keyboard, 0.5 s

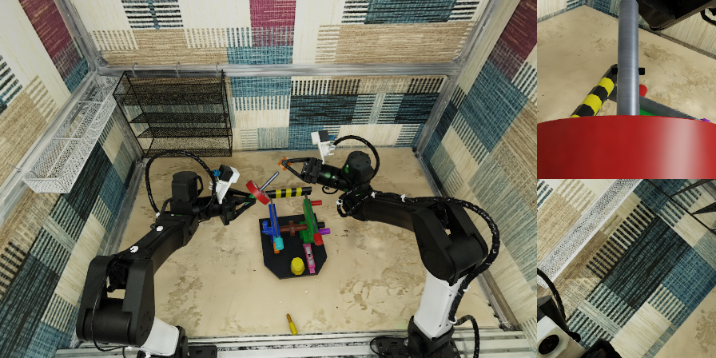R 45 590 565, -95 -12 29, 11 75 65, 27. L -61 659 495, 90 23 38, 43 -22 -88, 22. Camera 872, -1 76 65, 100 1 0

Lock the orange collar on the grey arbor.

R> a4 f5 s7 x14 L> x13
